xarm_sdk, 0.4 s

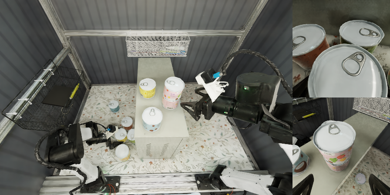R 227 -111 445, 65 61 -45, 68 -73 0, 90. L 259 229 25, 28 -86 -43, -95 -30 -3, 91. Camera -51 60 794, 63 -1 -77, -2 -100 -1
right.set_servo_cartesian([227.0, -111.4, 445.1, -179.8, -63.1, 42.6])
right.set_gripper_position(837)
left.set_servo_cartesian([258.9, 229.3, 25.4, -176.5, -64.4, -75.5])
left.set_gripper_position(845)

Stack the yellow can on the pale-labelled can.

right.set_servo_cartesian([227.9, -111.7, 444.9, -179.8, -63.1, 42.4])
right.set_gripper_position(849)
left.set_servo_cartesian([255.9, 217.4, 30.0, -179.6, -66.5, -72.8])
left.set_gripper_position(850)
